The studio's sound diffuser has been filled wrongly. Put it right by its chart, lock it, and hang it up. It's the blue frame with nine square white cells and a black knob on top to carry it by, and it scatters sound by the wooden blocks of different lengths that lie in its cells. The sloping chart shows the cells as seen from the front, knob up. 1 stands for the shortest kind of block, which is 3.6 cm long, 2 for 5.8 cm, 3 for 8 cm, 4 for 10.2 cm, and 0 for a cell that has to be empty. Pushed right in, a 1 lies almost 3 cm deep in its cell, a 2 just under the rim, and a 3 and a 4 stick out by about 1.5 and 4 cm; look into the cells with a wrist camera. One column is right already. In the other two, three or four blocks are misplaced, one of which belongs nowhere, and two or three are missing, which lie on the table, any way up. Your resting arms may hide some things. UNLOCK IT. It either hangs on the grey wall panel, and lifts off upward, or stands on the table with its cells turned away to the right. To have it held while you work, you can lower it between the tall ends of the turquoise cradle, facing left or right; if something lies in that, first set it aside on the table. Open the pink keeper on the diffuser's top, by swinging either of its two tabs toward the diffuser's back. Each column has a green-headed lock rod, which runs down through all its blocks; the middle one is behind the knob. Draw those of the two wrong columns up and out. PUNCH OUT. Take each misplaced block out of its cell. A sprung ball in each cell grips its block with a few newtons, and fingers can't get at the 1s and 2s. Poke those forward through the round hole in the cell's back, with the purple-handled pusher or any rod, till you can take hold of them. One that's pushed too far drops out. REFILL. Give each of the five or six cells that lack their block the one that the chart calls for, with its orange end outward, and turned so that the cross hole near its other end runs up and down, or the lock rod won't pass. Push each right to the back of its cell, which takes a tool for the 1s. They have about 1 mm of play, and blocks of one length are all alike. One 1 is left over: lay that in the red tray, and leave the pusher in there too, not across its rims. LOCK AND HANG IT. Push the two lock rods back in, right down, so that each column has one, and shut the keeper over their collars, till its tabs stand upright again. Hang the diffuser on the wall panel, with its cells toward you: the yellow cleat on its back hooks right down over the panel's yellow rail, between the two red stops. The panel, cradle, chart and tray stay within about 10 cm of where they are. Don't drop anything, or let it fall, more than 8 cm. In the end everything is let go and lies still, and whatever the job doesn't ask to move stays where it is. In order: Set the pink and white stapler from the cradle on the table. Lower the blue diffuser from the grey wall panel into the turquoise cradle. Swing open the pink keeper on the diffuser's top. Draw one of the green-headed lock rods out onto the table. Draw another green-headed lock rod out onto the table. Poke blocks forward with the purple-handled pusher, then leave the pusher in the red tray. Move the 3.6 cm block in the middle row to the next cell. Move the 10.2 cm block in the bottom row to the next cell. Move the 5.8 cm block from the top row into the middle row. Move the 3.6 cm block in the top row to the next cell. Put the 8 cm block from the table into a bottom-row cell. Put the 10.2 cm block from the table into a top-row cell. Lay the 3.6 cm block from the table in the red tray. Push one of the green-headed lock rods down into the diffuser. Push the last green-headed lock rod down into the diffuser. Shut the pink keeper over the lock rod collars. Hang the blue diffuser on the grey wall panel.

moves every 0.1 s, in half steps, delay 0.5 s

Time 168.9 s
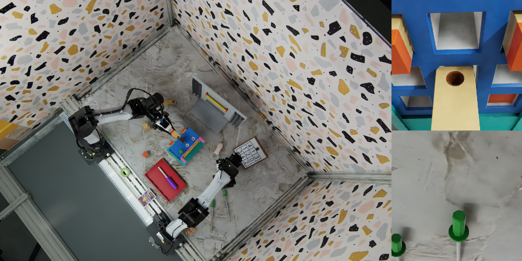C581 R537861235507590456598502519035 L474843303569541440434502425025

L511500493
L517500491
L517500494
L518500492
L519500490
L519500490
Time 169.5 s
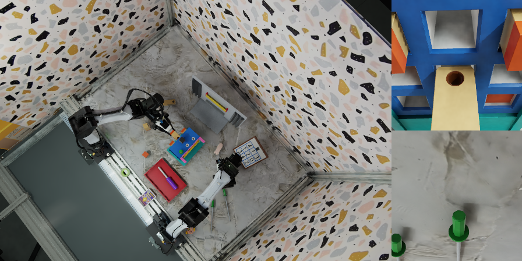C581 R537861235507590456598502519035 L474843302568541440433501426025

L520500489
L521500487
L520500489
L521500487
